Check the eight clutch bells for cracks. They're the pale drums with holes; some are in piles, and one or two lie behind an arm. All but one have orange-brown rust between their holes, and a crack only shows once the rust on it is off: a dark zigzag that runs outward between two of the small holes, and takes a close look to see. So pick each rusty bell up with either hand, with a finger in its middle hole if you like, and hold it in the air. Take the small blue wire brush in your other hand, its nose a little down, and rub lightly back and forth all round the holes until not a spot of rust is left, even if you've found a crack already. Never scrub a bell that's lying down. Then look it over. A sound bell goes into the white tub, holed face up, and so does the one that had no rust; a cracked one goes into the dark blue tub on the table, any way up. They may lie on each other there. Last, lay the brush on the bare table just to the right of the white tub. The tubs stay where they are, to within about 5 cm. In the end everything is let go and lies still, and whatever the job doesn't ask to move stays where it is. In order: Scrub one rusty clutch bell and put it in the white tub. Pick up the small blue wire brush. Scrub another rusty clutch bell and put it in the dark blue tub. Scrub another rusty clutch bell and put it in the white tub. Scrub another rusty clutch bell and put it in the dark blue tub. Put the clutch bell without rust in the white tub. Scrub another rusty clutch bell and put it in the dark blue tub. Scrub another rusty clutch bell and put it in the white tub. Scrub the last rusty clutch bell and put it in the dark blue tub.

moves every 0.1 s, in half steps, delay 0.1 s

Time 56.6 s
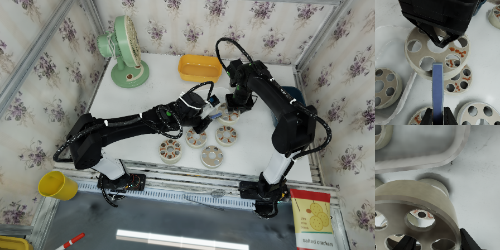C560 R557690372503600498599497510043 L532681359567565537547501412010

R499504491497530500490 L488472487
R500504483497562500490 L481476484501502494491
R499504474497590500490 L474486481
R498502470497604500490 L470498479500502497491
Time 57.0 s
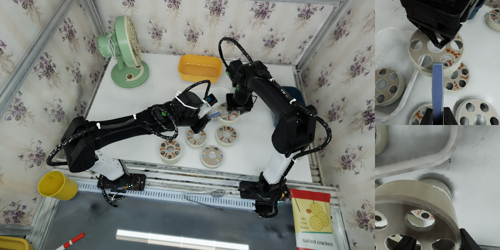C560 R557691371503600497600497494043 L529677357568563537547501412010

R494494477503578500490 L482504486
R493486487506550501490 L493504490
R496484495506526501490
R500486497506512501490 L503502498
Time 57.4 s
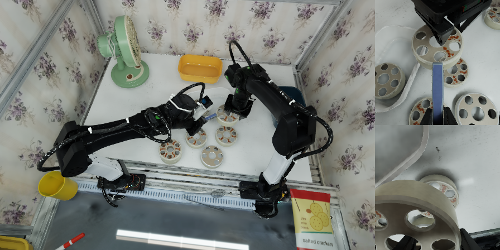C560 R556692368502600493591495460043 L526677355568563538547501412010

R502488499506506501490
R502488499506502501490
R502490499 L503502498
R502494499
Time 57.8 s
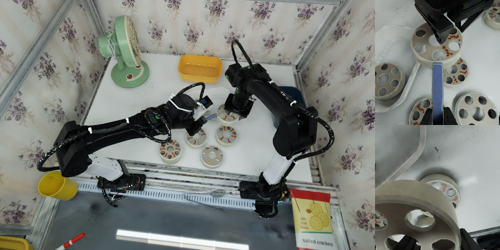C560 R556691368501600495590496456043 L526677355568563538547501412010

hold
hold
hold
hold
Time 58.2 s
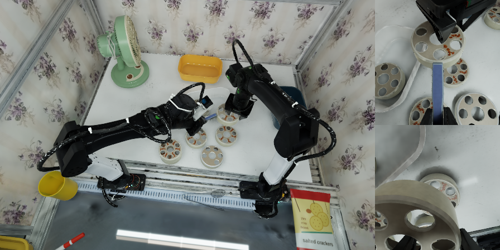C560 R556690368501600495590497456043 L526677355568563537547501412010

hold
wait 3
R496500495499518498490 L531504509498502501491
R494500492499538498490 L563504516498504504491
R494500492499540498490 L568504520
